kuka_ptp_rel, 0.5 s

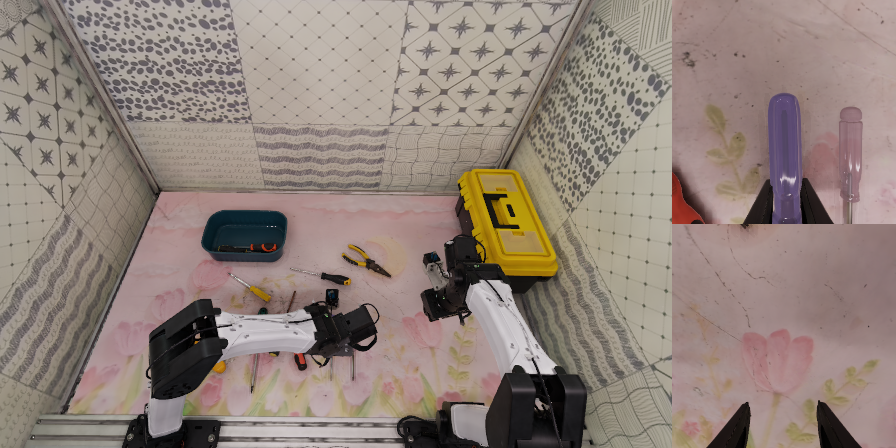R joints 0 75 57 -59 -3 -16, 257 -295 113, 22 6 -97, 26 -97 0, 50. L joints -67 113 77 -43 -21 -63, 207 -43 36, 38 -4 -93, -4 -100 3, 20. Camera -119 -42 902, 63 -1 -78, 0 -100 1

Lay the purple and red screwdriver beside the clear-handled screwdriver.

L: PTP_REL {A1 -0.12, A2 0.07, A3 -0.71, A4 0.88, A5 -0.04, A6 0.04}
L: GRIP(3.7)
